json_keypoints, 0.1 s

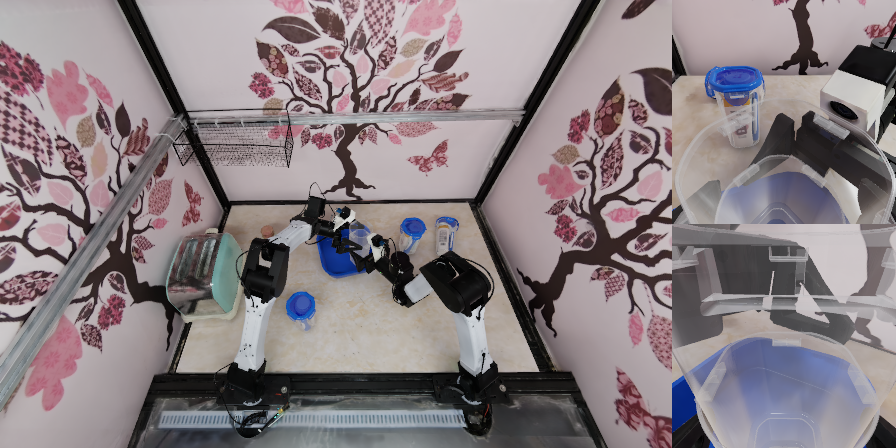R 434 -28 102, 79 61 -8, 62 -79 0, 92. L 440 -17 151, -15 -97 -21, -99 14 6, 91. Camera -124 50 910, 63 2 -77, 0 -100 -2
{"right": {"points": [339.9, -101.4, 111.7, 399.7, 16.4, 102.3, 468.7, -71.9, 102.0]}, "left": {"points": [458.2, 99.2, 175.8, 385.3, -8.9, 154.1, 494.8, -24.7, 147.7]}}

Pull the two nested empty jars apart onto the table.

{"right": {"points": [340.0, -101.4, 111.7, 399.8, 16.4, 102.5, 468.8, -71.9, 102.3]}, "left": {"points": [455.9, 99.4, 189.5, 386.1, -10.2, 164.6, 497.3, -23.6, 163.0]}}
